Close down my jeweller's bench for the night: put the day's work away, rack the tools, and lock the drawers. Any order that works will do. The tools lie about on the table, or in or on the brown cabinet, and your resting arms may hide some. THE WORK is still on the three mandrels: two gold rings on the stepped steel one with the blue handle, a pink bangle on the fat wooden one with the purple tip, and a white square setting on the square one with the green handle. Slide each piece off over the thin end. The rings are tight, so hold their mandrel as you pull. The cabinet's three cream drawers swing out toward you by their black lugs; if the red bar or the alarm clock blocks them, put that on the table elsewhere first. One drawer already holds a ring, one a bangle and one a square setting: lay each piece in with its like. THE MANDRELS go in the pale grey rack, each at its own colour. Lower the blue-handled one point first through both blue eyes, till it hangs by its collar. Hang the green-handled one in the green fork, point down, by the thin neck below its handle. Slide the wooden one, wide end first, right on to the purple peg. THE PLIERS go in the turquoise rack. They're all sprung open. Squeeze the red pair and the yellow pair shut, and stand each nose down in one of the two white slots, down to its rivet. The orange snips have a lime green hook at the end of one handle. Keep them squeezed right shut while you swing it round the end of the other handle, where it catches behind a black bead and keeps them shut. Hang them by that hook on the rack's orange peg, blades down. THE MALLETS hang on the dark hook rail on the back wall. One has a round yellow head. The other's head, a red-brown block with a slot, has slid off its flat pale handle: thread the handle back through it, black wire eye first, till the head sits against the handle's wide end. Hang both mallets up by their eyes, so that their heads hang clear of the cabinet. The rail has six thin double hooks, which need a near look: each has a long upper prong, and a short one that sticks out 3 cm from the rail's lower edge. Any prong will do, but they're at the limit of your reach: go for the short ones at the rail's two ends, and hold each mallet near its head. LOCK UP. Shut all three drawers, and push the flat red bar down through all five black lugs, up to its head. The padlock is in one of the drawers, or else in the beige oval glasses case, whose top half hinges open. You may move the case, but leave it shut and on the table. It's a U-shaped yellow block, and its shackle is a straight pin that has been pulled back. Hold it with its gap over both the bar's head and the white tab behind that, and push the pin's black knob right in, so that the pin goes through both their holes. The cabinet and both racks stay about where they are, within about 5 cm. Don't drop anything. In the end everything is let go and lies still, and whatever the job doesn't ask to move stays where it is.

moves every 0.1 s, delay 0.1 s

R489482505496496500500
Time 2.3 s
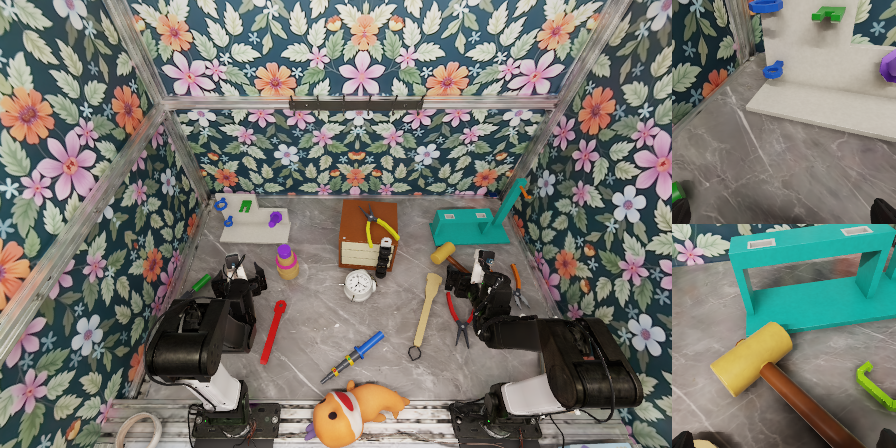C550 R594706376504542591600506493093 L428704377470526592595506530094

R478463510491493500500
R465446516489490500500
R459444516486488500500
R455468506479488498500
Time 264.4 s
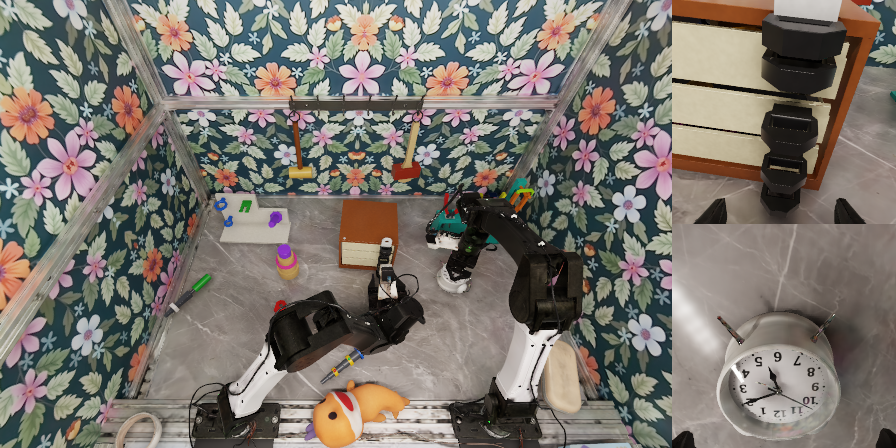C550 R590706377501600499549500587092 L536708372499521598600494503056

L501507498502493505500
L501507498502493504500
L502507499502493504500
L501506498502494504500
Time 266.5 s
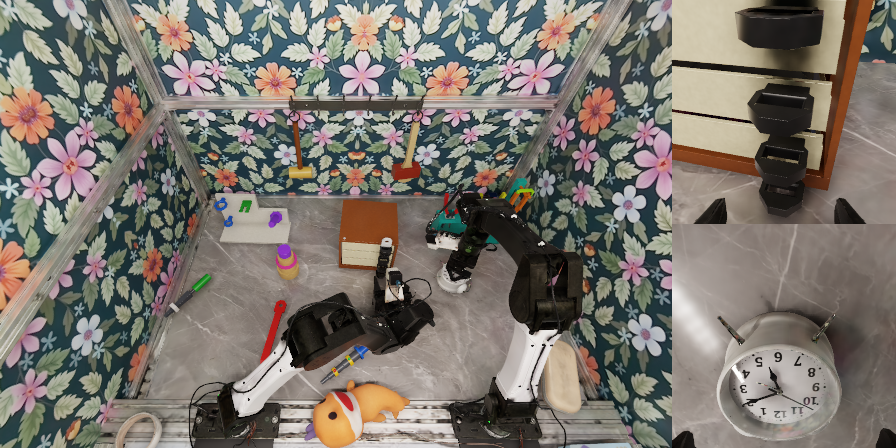C550 R590706377501600499549500587092 L536712375487517598599501513056

L501500516
L503500515500502498500
L502501515500502498500
L500502515
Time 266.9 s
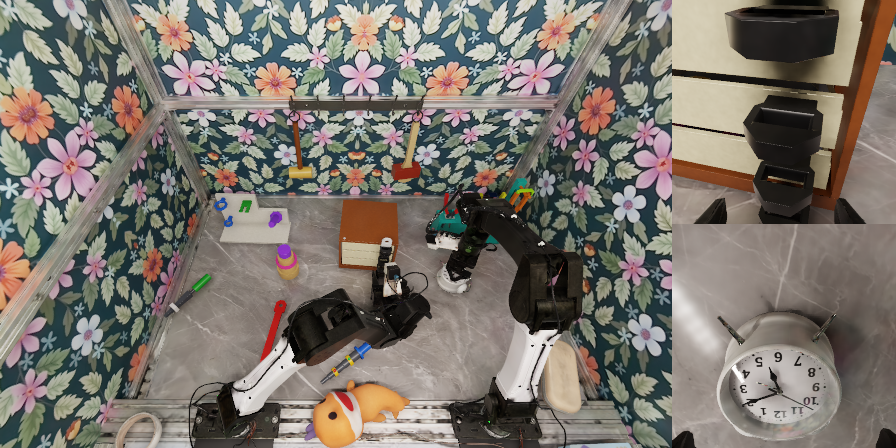C550 R590706377501600499549500587092 L536712379487517598599501513056

L500502514499502498500
L500502514499502498500
L501501512500502498500
L501502509
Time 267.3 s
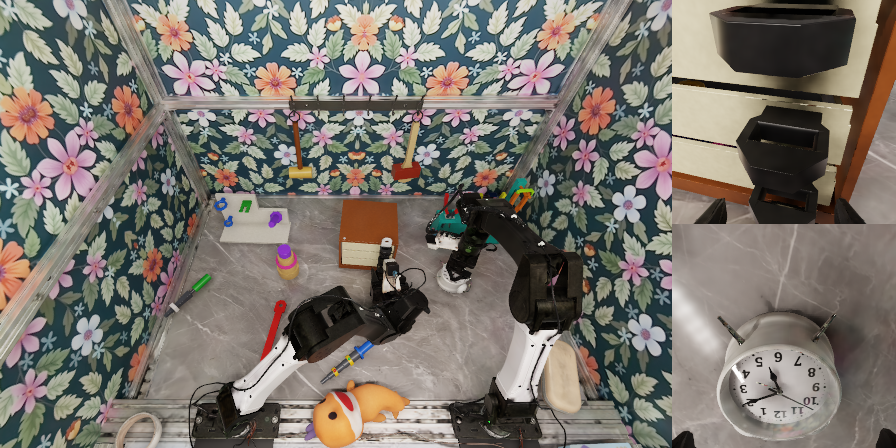C550 R590706377501600499549500587092 L535713381487517598599501513056

L501502507
L502501506499502498500
L502499506500502497500
L501499505500502497500
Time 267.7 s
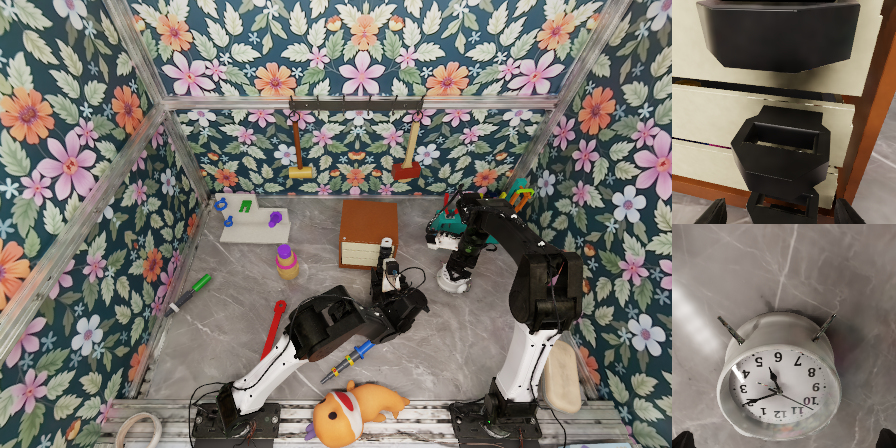C550 R590706377501600499549500587092 L536713382488517598599501512056

L500500504
L500500503
hold
hold
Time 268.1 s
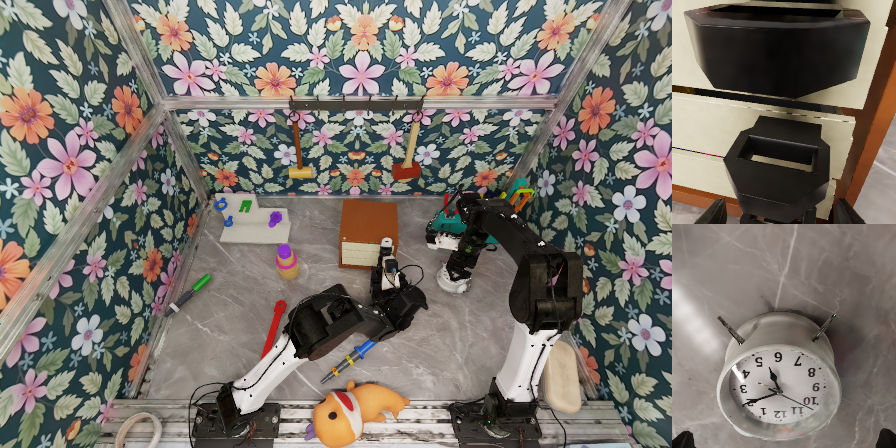C550 R590706377501600499549500587092 L536713383489518598599499511056

hold
L499501499500500501495
L499501499500500501495
L499501499500500501493
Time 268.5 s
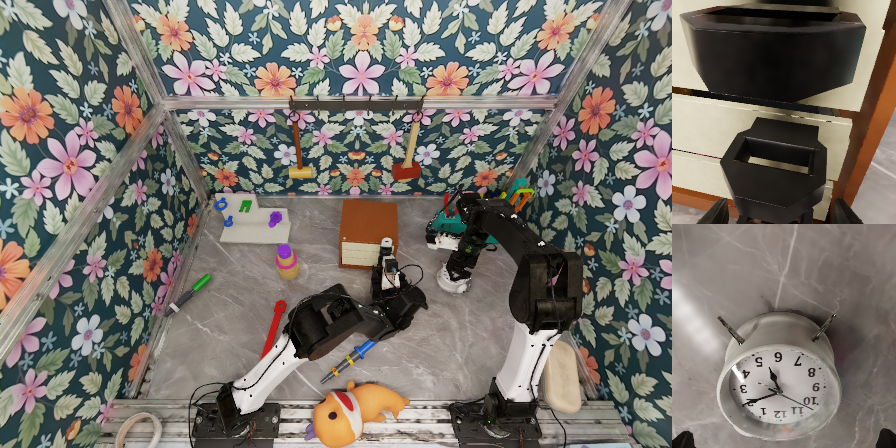C550 R590706377501600499549500587092 L536713383490518598599499511052

L498502499499500501493
L498502499499500501493
L499502499499500501493
L499501499499500501493
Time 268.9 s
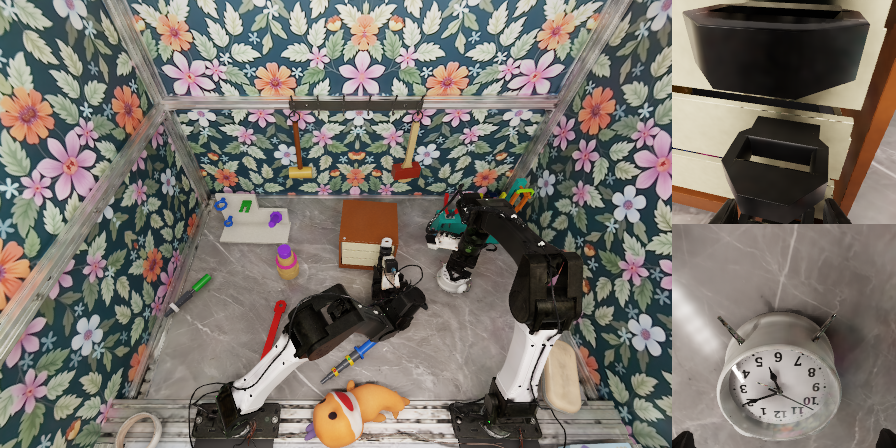C550 R590706377501600499549500587092 L536713383489518598599499511042

L499500499500500501493
L500500500500500500493
L500499500500500500493
L500499500500500500493
